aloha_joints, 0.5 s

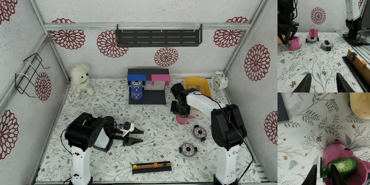R joints 18 117 87 -52 7 33, 413 -183 59, 24 -7 -97, -24 -97 1, 27. L joints -19 119 30 72 75 14, 251 45 86, -10 -99 -7, -100 10 1, 41. Camera -124 62 897, 64 -1 -77, -2 -100 0
[-0.339, 2.078, 0.522, 1.257, 1.314, 0.245, 0.43, 0.322, 2.047, 1.514, -0.901, 0.122, 0.570, 0.29]

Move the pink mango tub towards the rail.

[-0.339, 2.078, 0.522, 1.257, 1.314, 0.245, 0.44, 0.147, 1.797, 1.491, -1.175, 0.001, 0.203, 0.63]
